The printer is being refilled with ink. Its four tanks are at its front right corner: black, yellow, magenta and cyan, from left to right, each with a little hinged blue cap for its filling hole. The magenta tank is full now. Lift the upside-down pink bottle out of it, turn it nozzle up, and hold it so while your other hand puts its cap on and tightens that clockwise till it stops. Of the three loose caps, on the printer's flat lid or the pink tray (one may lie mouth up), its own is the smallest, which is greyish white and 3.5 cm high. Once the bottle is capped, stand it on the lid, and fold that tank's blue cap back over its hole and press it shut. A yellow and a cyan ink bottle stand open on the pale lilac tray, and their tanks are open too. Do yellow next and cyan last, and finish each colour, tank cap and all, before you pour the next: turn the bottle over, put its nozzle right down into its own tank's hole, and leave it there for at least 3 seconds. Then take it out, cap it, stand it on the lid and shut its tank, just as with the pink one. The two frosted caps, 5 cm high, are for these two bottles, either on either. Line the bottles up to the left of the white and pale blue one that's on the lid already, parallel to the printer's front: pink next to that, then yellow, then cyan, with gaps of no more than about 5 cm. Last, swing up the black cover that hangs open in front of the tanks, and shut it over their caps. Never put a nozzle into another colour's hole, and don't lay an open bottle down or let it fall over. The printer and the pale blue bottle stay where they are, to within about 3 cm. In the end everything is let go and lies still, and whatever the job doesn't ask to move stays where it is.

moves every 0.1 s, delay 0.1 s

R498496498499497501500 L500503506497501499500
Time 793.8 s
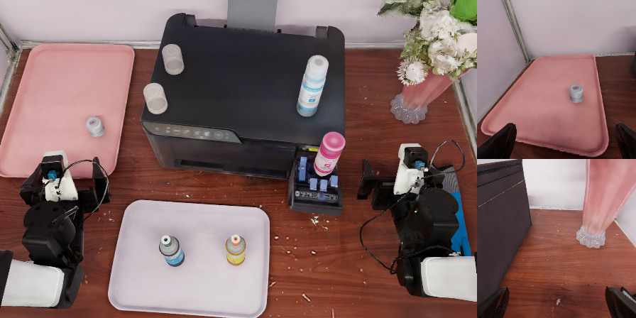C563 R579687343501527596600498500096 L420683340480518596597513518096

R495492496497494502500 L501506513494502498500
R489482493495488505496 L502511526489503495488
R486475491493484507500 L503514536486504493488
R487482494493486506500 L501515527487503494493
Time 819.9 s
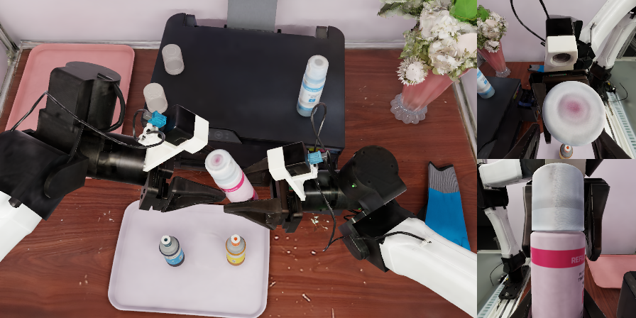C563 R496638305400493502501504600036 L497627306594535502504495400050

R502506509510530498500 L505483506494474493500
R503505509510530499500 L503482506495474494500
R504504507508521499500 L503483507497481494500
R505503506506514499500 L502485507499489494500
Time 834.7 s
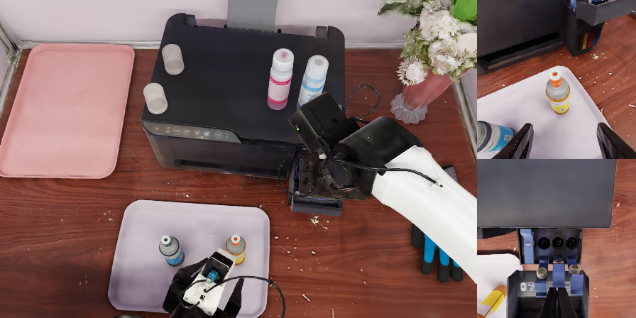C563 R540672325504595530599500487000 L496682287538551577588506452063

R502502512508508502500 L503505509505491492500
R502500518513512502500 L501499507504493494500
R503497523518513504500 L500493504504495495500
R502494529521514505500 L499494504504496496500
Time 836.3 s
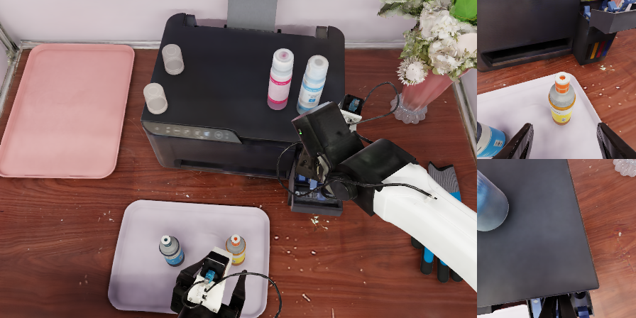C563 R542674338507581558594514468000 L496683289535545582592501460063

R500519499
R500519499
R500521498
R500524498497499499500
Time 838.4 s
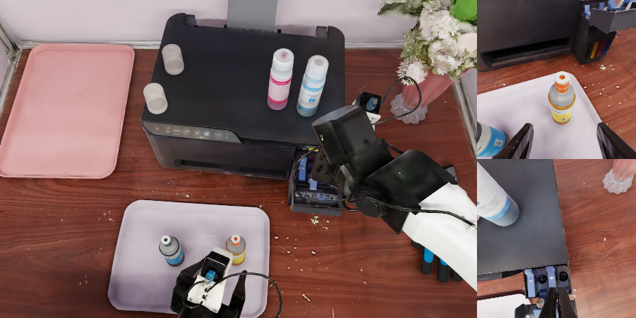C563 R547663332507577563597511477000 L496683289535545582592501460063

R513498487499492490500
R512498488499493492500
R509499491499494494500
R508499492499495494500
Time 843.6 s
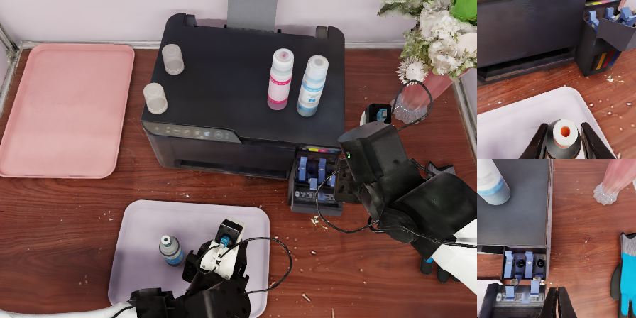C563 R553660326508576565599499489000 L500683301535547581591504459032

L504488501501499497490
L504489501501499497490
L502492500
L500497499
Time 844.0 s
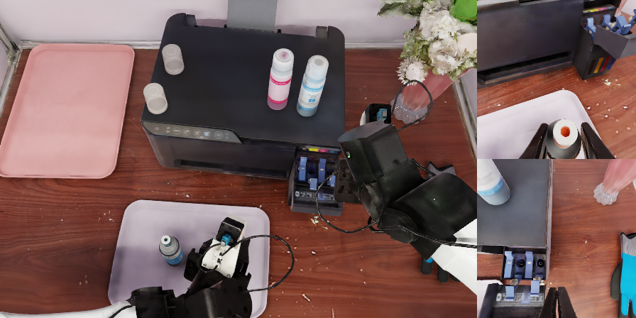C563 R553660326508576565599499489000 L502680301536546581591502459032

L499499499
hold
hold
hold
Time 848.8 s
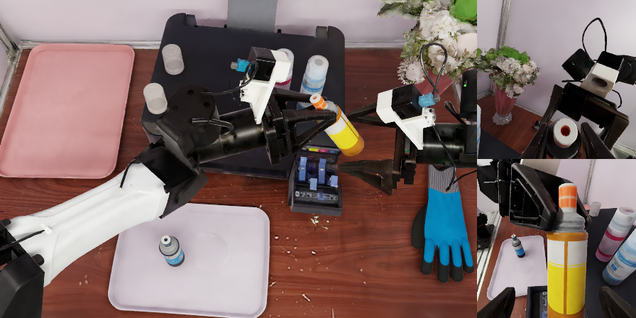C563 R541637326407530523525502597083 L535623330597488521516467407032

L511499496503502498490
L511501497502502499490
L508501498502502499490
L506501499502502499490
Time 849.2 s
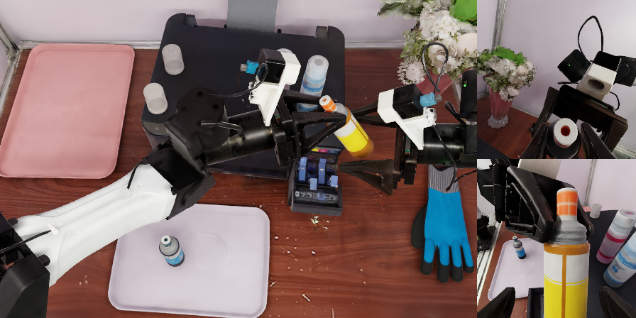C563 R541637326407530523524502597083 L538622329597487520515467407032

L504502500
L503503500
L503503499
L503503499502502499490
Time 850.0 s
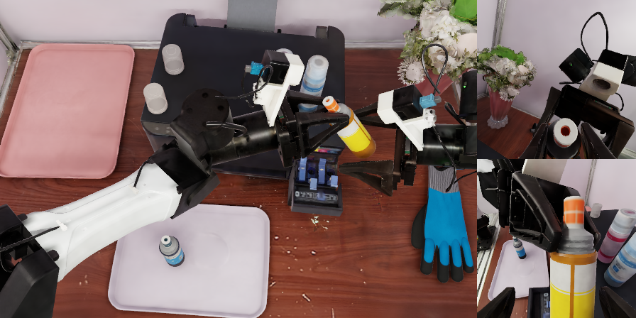C563 R541637326407530523524502597083 L539624329597487520515467407032

L500497498
hold
hold
hold
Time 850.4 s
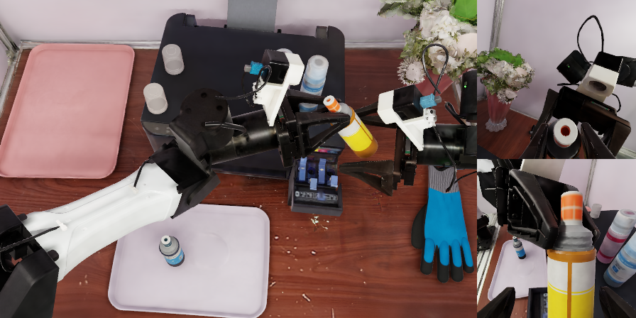C563 R541637326407530523525502597083 L539623329597486519514468406032

hold
R504503505501500501484
R508506510503500502484
R508506509503500502491
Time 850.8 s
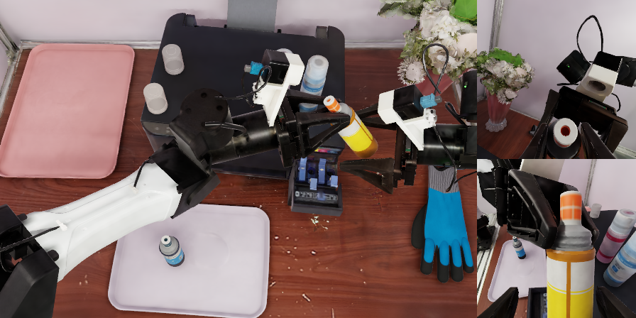C563 R542637326408530524526501597068 L539623329597486519514468406032

R504505507502499502500
R500503503501498502500
R499501502501498502500
R499501502500498503479
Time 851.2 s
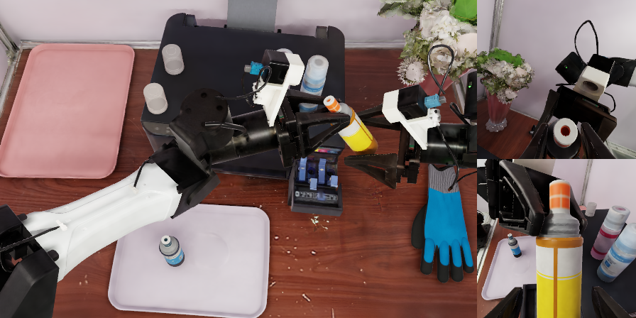C563 R544638328408529525526499597063 L539623329597486519514468406032

R499501502500498503479
R499501502500499502489
hold
hold
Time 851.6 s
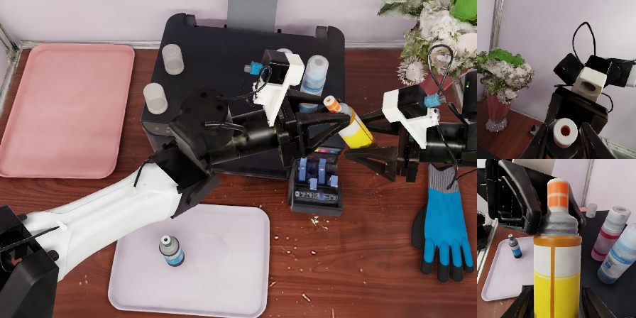C563 R543638328407528524525499597047 L539623329597486519514468406032

hold
R500500500499500500472
R500500500499500500472
R500500500499500500484
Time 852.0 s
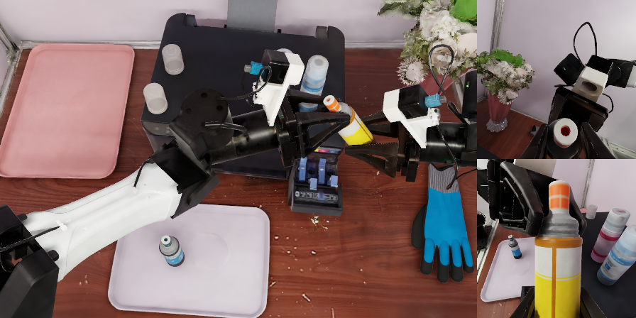C563 R543638328407527524525499597036 L539623329597486519514468406032

R500500500499500500485
R500500500499500500485
L500500499500500500524
L500500499500500500524
L500500499500500500519
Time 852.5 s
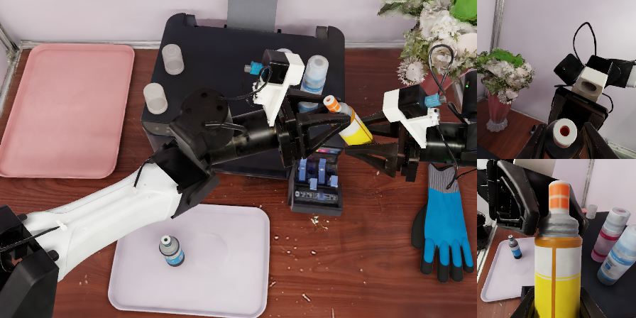C563 R543639328407527524525501597036 L539623329597486519514468406055

L499501500
R500498500
R500498500
R500498500 L489502498
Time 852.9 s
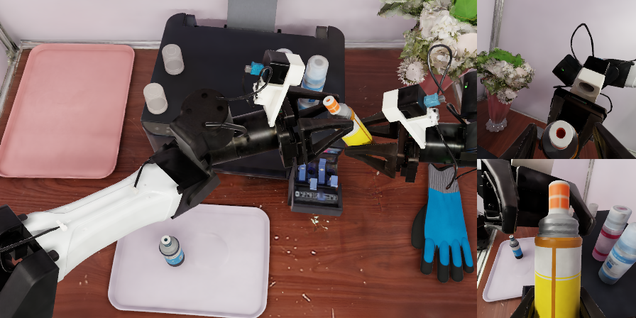C563 R543639328407528524525501597036 L539623329597486519514468406056

R500498500 L479503497
R500498500 L465506496499499502500
R500498500 L455501498500497503500
R500498500 L454497500500495502500
R500498500481506505490 L456499506498491507500
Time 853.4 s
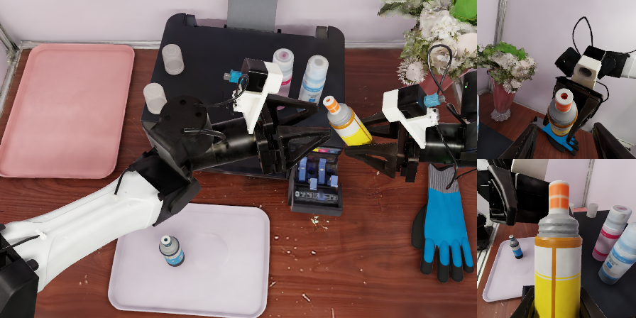C563 R543639328407528524525501597036 L528624328597488521517468407056

R500498500460512511490 L458508512495487513500
R500498500463511510490 L470513513495489513500
R500498500454513513490 L468519516493487515500
R500498500446516515490 L465524520491484517500
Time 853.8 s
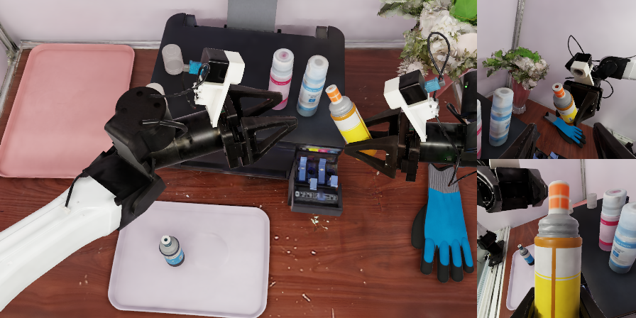C563 R543639328407528523532534588036 L518622329595496530527469409056

R500498500455513512490 L471522518492486515500
R500498500450515513490 L465516519493484515500
R500498500445516515490 L462512520494483516500
R500499500455513512490 L468510517495486513500
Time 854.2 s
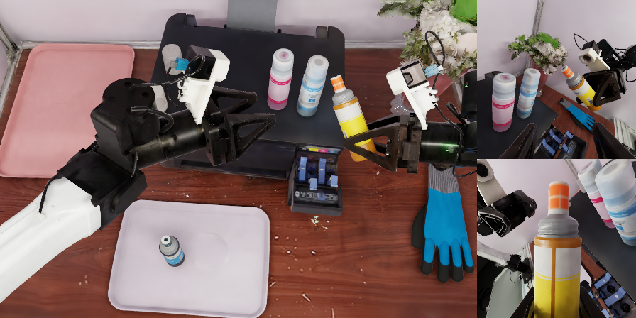C563 R543639328407528523536575555036 L509627334590512542543468416056

R500499500451514513490 L464511518495484514500
R500499500445516515490 L461516518494483516500
R500499500454513512490 L467515515494486514500
R500499500451514513490 L462515516495484514505
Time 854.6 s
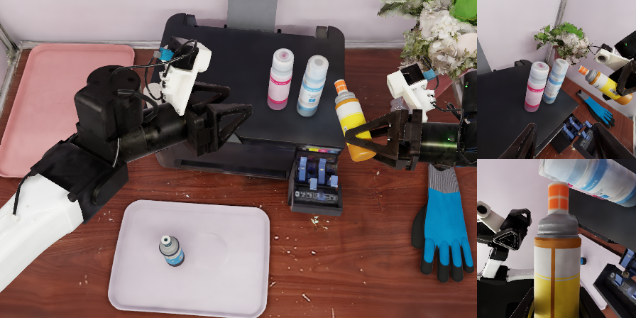C563 R543639328407528523530595508036 L499630340581525554559471425056

R500499500446516515490 L460518516494484515505
R500500501454514513490 L465515513495486513500
R500500501451514513490 L462516515496485514500
R500500500449515514490 L461520515495484515500
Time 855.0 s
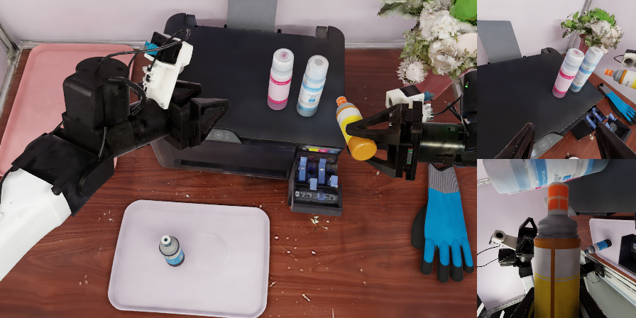C563 R543639328407527523516590459036 L491635344570537561571476434060

R500500500455513512490 L464518514496485514500
R500500500451515513490 L461519515495484515500
R500500500447516514490 L459522517495483516500
R500500500453514513490 L463521515495485514500
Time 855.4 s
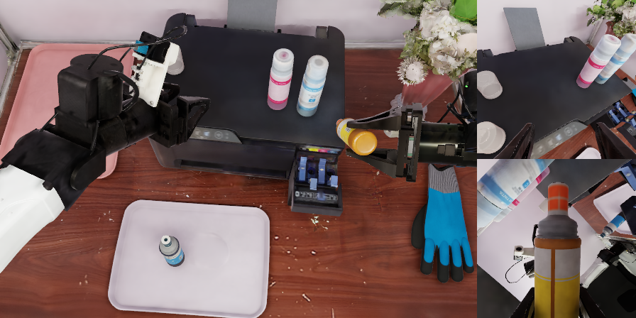C563 R543639328407527523498561421036 L481639347556547568581483444060

R500500500450515514490 L460527517494484515500
R500500500446516515490 L459531518493484516500
R500500500455514512490 L464527516494486514500
R495503503469507506490 L468524514494487512500
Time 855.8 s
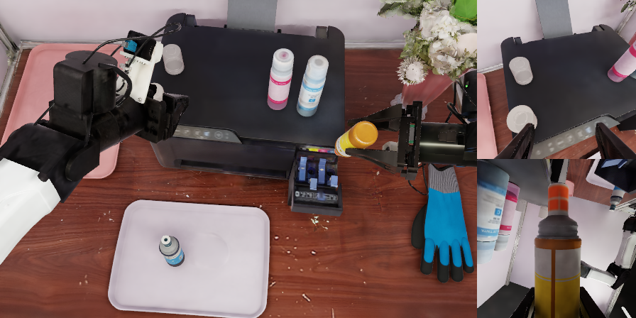C563 R543639328407527523480514403036 L471645352540556573590492456060

R490505505483500501490 L472520511495489511500
R481512511490492495490 L478514509496491508500
R474519514492487492490 L483511506497493506500
R478520510494489492490 L488508504498495504500
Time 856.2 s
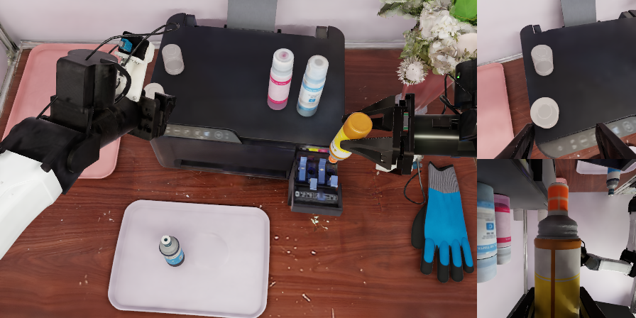C563 R539639332406530515484501401036 L466648354531560574593497463060

R485525504495492493490 L491507503498497503500
R491525500497494494490 L492507503498497503500
R492524502498495495490 L492507503498497503500
R493523503499495495490 L493506503498498502500
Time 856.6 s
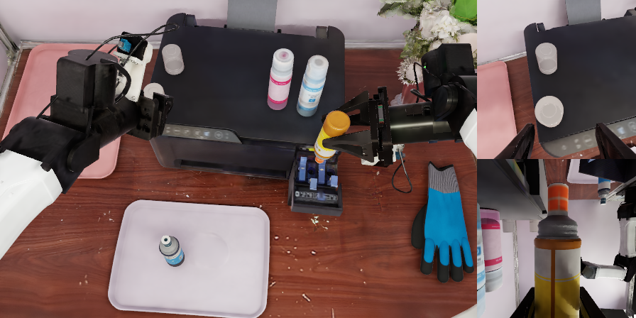C563 R535645333406535507492498400036 L465649354529561574593499464060

R495518502499496496490 L495504502
R497515501500497497490 L498501501
R498514500500498498490
R498516499
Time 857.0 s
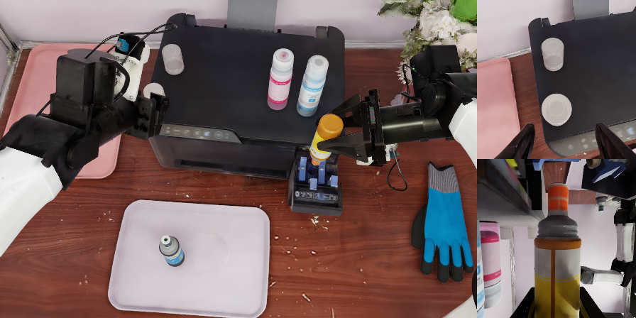C563 R534648334407536505494499400036 L464650355527562573594499466060

R498518499
R498521499
R498521500
R498518500
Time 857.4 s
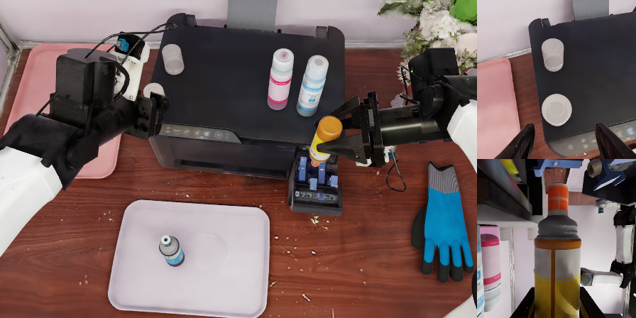C563 R534650334407536505494499400036 L464650355527562573594499466060

R498515500
R498513499
R498513499498499498490
R498513498498499498490
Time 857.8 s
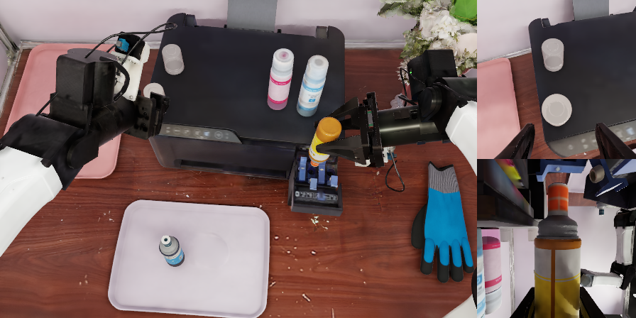C563 R534650334407536505494500400036 L464650355527562573594499466060

R498513498498499498490
R498512499
R498508499
R499503500
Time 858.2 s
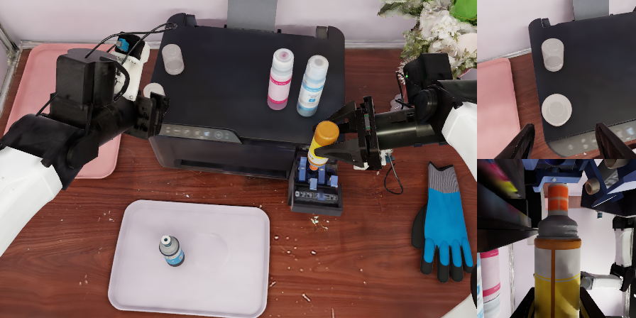C563 R534653334407538504495498400036 L464650355527562573594499466060

hold
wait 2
R500504501
R500510502
R500509501
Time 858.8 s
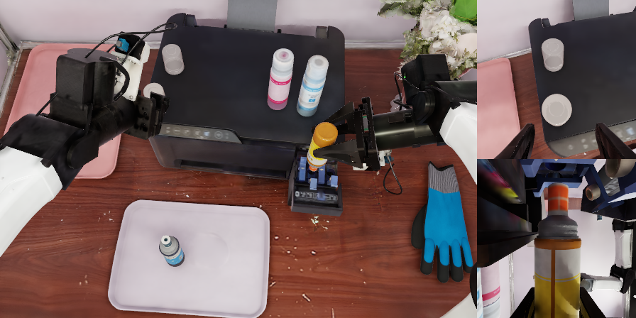C563 R534654334408538504495498400036 L464650355527562573594499466060

R500507501
R500502502
hold
L497504505
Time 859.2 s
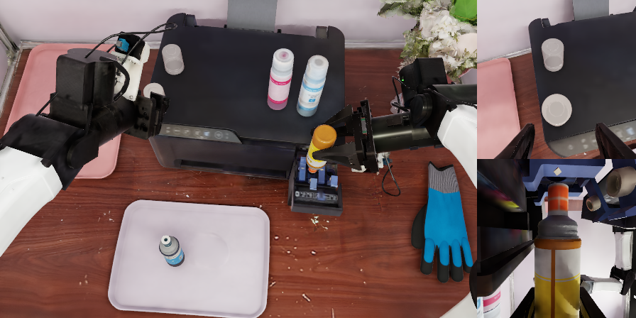C563 R534656334408538504495498400036 L464650355527562573594499466060

L495508509
R500507500 L498518518
R500512500 L501525525
R500517500 L504525525
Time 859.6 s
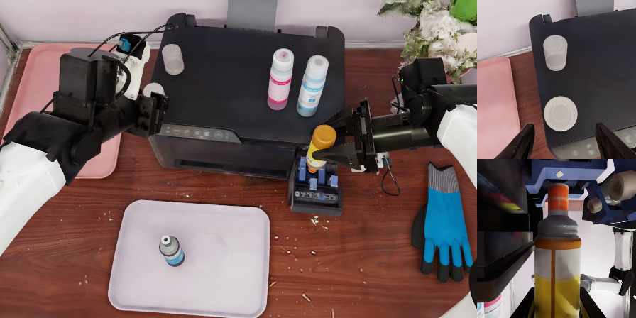C563 R534658334408538504495498400036 L464656360526564572594500466060

R501518501 L505521521
R501513501 L502511513502500499488
R501508501 L499504507503500499488
R501504500 L498501503502500499493
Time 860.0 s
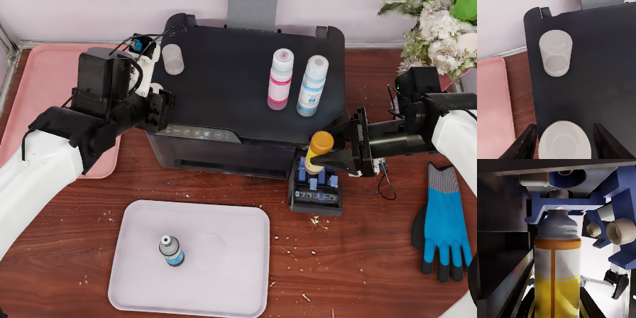C563 R534661334407538504495498400036 L465659363527563573594500466049

R501504500 L498501501
R501504500 L497503500
R501504500 L497504500
R501504500 L497504500500499500471
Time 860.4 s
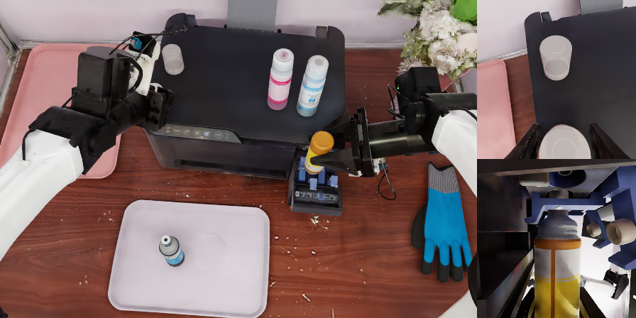C563 R534661334407537504495498400036 L465659364527562573594499465043

R500504500 L498503499500500500471
R500504500 L498501499500499500484
R500503500 L498501499500499500484
R500504500 L498501499500499501484
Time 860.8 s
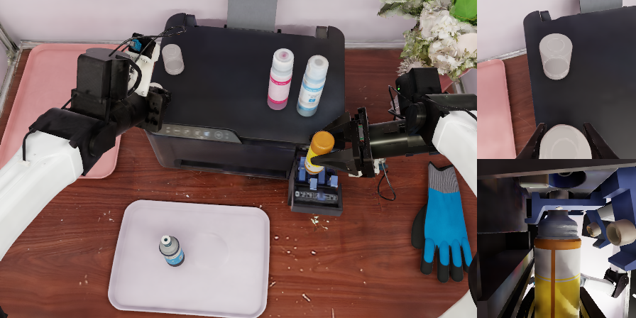C563 R534661334407537504495498400036 L465660364528562573594499465036

R500504500 L498492499
R500504500 L498483499
R500503500 L501469494500499500490
R500504500 L504456490500498499490
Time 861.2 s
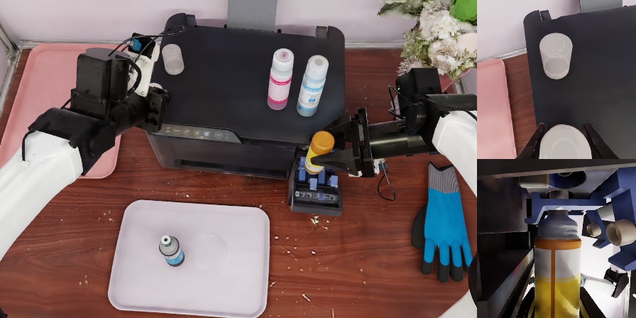C563 R534661334407537504495498400036 L465658364528563573594499465036

R500504500 L505455488500497498490
R500503500 L510456477500496496490
R500504500 L514460467499495495490
R500504500 L516464462498494495490
